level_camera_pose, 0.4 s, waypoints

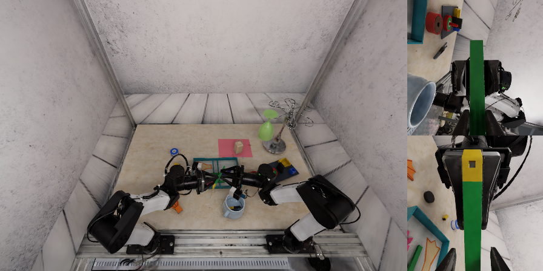R 90 709 396, -97 3 22, 3 -96 26, 39. L 54 701 369, 97 10 21, 5 -96 27, 15. Camera 886, 0 74 67, 100 0 0
R523677349403503522503404526039 L513675342597510521505404527015

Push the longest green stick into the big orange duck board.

R522678349403503523503404527000 L513675342597511521505404527000
